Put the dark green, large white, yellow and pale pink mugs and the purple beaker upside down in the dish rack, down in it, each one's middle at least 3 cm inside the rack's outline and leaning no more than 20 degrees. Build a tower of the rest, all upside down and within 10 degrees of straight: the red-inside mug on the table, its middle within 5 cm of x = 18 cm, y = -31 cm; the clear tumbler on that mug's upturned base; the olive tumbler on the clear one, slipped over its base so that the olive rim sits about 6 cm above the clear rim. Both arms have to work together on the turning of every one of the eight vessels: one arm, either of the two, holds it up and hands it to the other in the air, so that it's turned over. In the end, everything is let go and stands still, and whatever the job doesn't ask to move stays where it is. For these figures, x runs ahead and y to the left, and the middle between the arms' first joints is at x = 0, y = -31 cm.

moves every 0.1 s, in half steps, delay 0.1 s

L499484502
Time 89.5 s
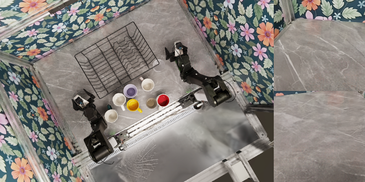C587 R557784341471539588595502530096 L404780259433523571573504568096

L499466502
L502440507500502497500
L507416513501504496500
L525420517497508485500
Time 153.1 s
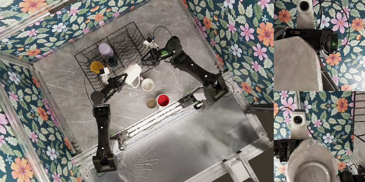C587 R505737302407504463505600497091 L485724283573504568495401510007

R526472480505494509500
R527472483507494508500
R527472483505494507500
R521472486507494508500
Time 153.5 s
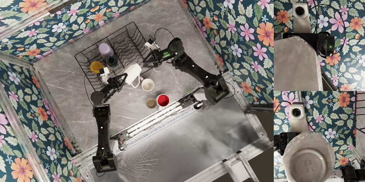C587 R507737300408503460505600495091 L485723283573503568495401510007

R517474488507496508500
R512476492508498506500 L500504500
R511476496509498507500 L499506502
R511476496509498507500 L499508502
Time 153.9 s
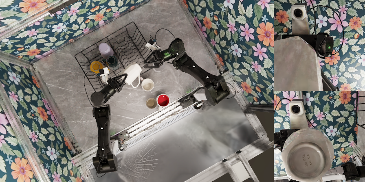C587 R509736298409502459505600494091 L485722283573503569495401509007

R510478497509498507500 L502506501
R508480496508500506500 L500504500
R505486497506500505500
R501492498
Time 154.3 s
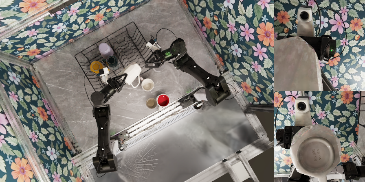C587 R510734298409501458502600497091 L485723283572503569495401510007

hold
R499504502
R499504502
R499504502
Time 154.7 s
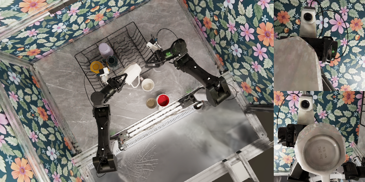C587 R510733298409500458501600498091 L485723283572503569495401510007

R499504502
R499504502
R499504502
R499504502
R499504502
hold
R487502497495500496500
R476502491494500495500
R460500486492500491500
R445496482492500491500
R435494482495502493500
R433496485497504495500
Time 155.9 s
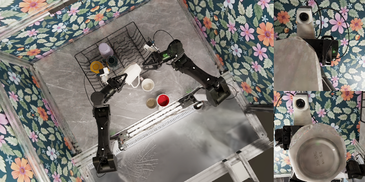C587 R505733295410502457505600494091 L485723283572503569495401510007

R432500486498506496500
R432498486501506498500
R436494487503506500500
R440492488503506502500
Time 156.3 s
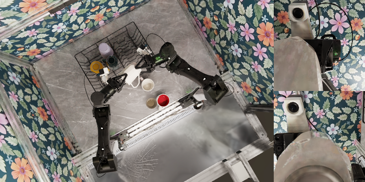C587 R496735290410503456508599492091 L485723283572503569495401510007

R449490493503506502500
R455490495503506502500
R470486499505504504500
R479486501505504504500
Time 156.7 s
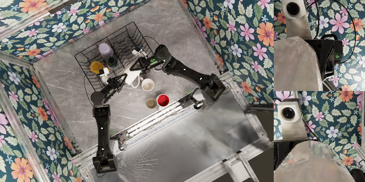C587 R490736288410504457509599491091 L485723283572504569495401510007

R485486503
R486486502
R487486500505500504460
R487486500505500504460
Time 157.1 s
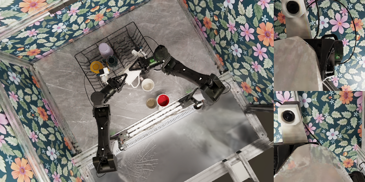C587 R489735289409504459508599492085 L485724283572504569495401511007

R490494497502500501460 L502496501
R491494498502500501460
R494494498502500501460
R494494498
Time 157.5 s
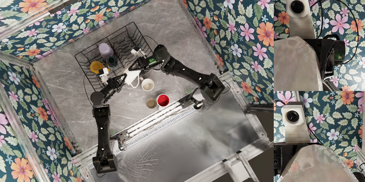C587 R488734289409504459508599493078 L484724283572504569495401511007

R497496498
R497496498 L503498500500502500537
R497496498 L503498500500502500537
R498496499 L503502500500502500525
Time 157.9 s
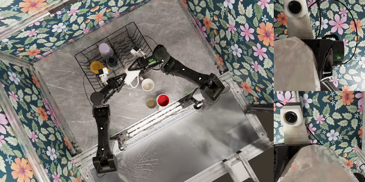C587 R487735288409505459509599492078 L484723283572502570495400508029

R506488505 L500510503
R508482509503500505490 L498514503493500499500
R508482506503500505490 L498512503493500499500
R506484505503500505490 L498512503493500499500
R506484505503500505490 L498512503493500499500
